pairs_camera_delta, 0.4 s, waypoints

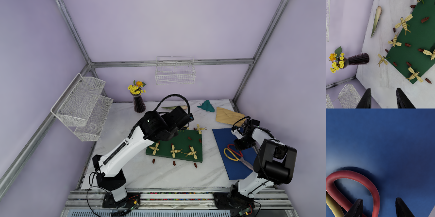R 506 253 884, 8 55 83, 95 -29 10, 40. L 22 71 641, 7 -5 100, 38 93 2, 34. Camera 884, -3 -66 -75

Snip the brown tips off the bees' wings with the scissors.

R: position x=-10 y=-46 z=-47 rotation rx=-0.6 ry=+0.4 rz=+0.8 | L: position x=+0 y=+0 z=+0 grip=-1
